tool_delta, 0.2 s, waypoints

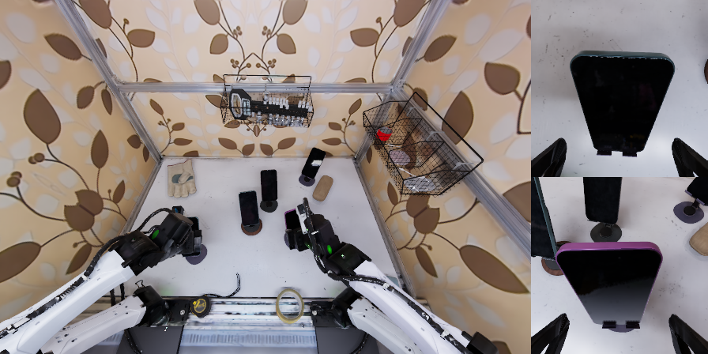R 122 660 304, -25 66 70, 94 1 33, 93. L -282 666 264, -4 87 50, 100 0 8, 93. Camera 801, 0 77 64, 100 0 0

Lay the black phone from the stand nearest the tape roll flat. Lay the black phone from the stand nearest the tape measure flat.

R509496524501503499500 L506509526496502502500
